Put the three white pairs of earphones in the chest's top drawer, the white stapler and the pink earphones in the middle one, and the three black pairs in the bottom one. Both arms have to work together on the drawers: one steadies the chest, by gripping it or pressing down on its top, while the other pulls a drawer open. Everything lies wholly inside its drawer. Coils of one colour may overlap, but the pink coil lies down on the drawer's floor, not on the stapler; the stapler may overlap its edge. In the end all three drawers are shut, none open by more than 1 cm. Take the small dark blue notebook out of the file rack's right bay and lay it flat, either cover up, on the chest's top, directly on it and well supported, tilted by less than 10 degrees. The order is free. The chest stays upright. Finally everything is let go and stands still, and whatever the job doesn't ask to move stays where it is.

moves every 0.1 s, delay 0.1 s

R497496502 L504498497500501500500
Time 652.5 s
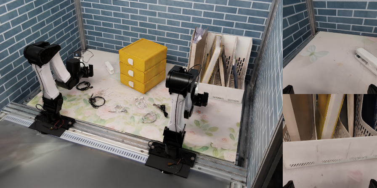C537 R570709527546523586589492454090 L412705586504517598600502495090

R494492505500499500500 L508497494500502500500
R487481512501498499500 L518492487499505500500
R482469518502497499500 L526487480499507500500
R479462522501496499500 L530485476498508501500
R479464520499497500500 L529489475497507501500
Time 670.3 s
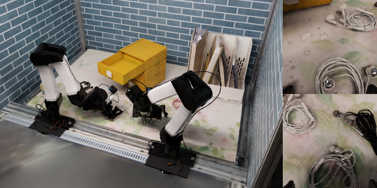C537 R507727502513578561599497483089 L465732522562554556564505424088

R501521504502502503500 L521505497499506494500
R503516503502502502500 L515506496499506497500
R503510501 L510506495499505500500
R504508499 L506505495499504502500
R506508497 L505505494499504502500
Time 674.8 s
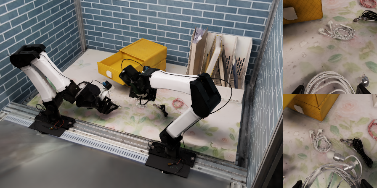C537 R500691503510568572598506481069 L462719515569550552560500420062

R488448534507499491490
R483452539506499492490
R478455543506499492490
R477466542504499493490
R478476538503498494490
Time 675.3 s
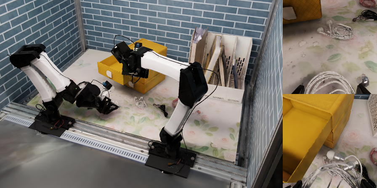C537 R492669518513560579598504481069 L462720514570550552559500420062

R481482535502498495490
R487488526502499496490
R484489529501499497490
R481491532
R476490539
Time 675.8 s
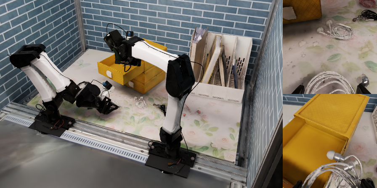C537 R484661529514556581598501482069 L462720514570550552559500420062

R483497528
R484502528498498498490
R483503530496498498490
R479502534496498499490
R476509537494497499490
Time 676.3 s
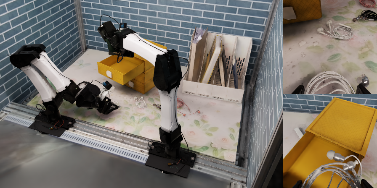C537 R476656542516555582598501481069 L462720514570550552559500420062

R476516536491496499490
R484516527491496499490
R488523524488496500490
R492529522485496500490
R496536523483496501490
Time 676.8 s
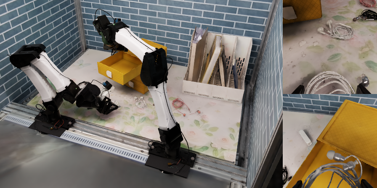C537 R469657553515560579598501481069 L462720514569550552559501420062

R501548520480496501490
R506559510479496500490
R505559506482495502490
R502557503486495502490
R498550504492495503490
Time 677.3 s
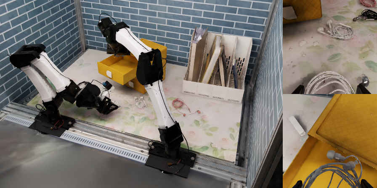C537 R472673559516574565598496481069 L462720514569550552559501420062

R496533507499496506490
R496523510503497507490
R497515513505498508490
R498513514505498507490
R497509512504497506490
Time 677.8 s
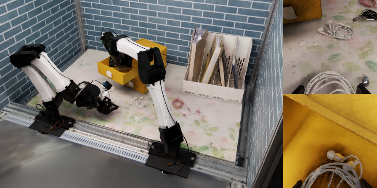C537 R474691559516579560598494482069 L462720514569550552559501420062

R497504509503497505490
R497502506502497504490
R498502504501497504490
R498502502500497503514
R499501502499498503513
